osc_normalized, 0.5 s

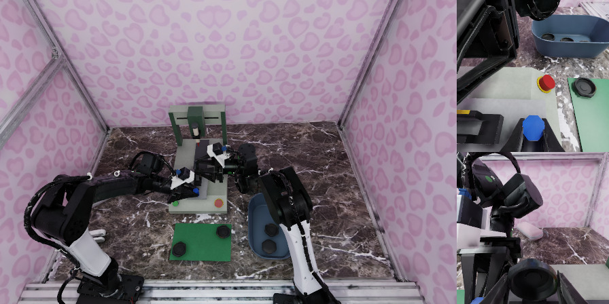R 385 78 155, -11 99 2, 99 11 -2, 46. L 313 86 95, 11 -87 -48, -99 -12 0, 19. Camera -123 -116 898, 62 10 -78, 12 -99 -3

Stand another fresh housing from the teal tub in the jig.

[-0.001, 0.009, -0.152, 0.000, 0.000, 0.000, 0.24, 0.000, 0.000, 0.000, 0.000, 0.000, 0.000, 0.71]
